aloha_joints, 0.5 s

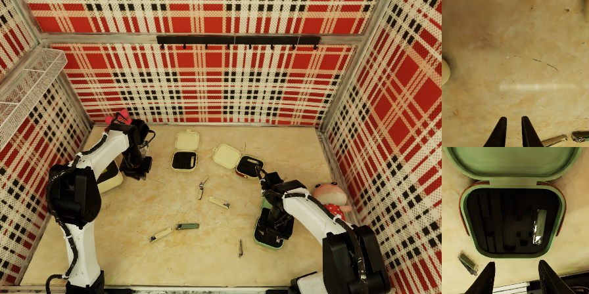R joints 16 81 49 -62 -2 35, 192 -237 60, -9 3 -100, -33 -94 0, 47. L joints -11 119 102 -73 0 -9, 394 236 90, -1 1 -100, -3 -100 -1, 15. Camera -121 -60 883, 64 0 -76, 0 -100 1
[-0.198, 2.083, 1.783, -1.266, -0.004, -0.158, 0.17, 0.285, 1.418, 0.862, -1.088, -0.044, 0.607, 0.53]

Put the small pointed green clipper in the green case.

[-0.198, 2.083, 1.783, -1.266, -0.004, -0.158, 0.16, 0.262, 1.200, 0.695, -0.929, -0.426, -0.378, 0.90]
